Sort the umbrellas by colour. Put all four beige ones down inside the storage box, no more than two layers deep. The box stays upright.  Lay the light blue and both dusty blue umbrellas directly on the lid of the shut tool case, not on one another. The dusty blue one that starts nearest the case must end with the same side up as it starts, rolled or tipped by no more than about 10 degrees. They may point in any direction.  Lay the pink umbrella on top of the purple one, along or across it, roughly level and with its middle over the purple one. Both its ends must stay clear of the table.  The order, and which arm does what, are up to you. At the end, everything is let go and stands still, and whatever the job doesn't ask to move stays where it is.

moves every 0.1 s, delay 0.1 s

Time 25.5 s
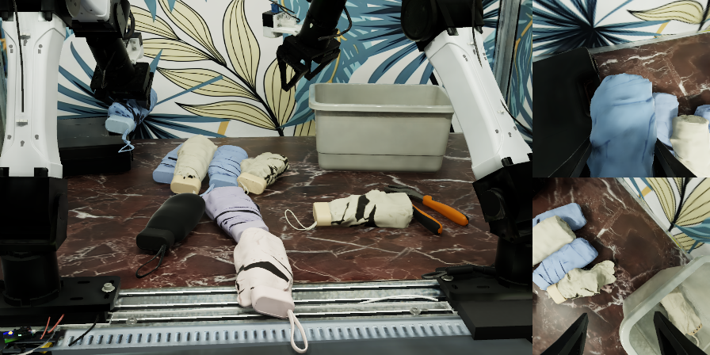C520 R514561541472588539566488574072 L434575546507577564599501488057

R474485487498519509500 L470474529510493497490
R472486486498521510500 L468475528510493497490
R476486489499519509500 L473475527509494497490
R473487489499520510500 L470476527509493497490
R471487489500522511500 L468475528509493497490
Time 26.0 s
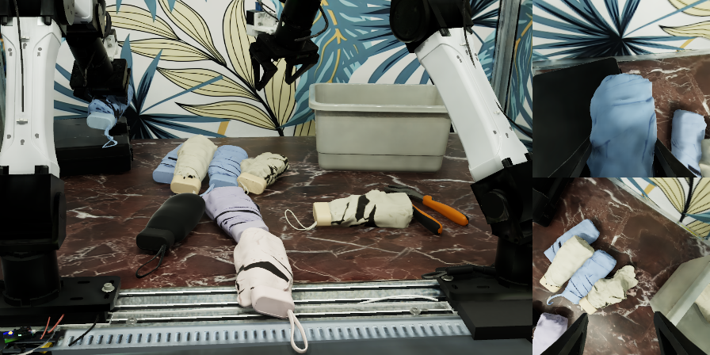C520 R502560534472588539579499561072 L421574554502575566600499497057

R476487493501520510500 L473476524509494497490
R472489492501520511500 L469477524508493498490
R470489492501521512500 L466478524508492498490
R474490495502519511500 L472477524508493498490
R470492494502520511500 L468478524508493498490
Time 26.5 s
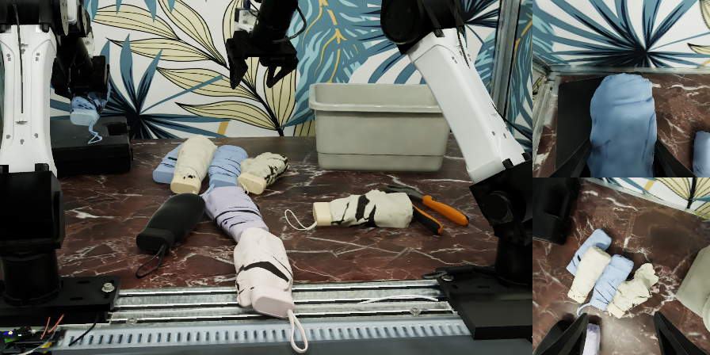C520 R492559527471586542590509543072 L408574561497572569600497507056

R468493494502522511500 L466478523508492497490
R473495497503520510500 L471478522508493498490
R472504496502521510500 L468481521507493498490
R472511495501523509500 L466484522506492498490
R477514498500521507500 L471484521506493498490
